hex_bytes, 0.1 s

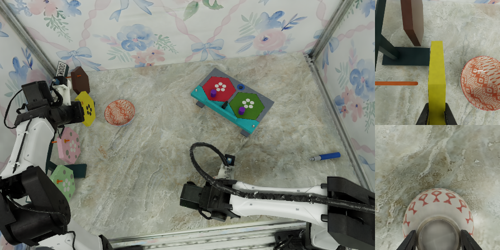R 96 782 185, 16 88 45, 96 -4 -27, 49. L -390 706 433, 2 78 62, 99 -9 8, 15. Camera 853, -2 88 47, 100 2 0

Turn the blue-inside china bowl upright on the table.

82E8057B9800800800ED67F57EB8117FB809801FFF
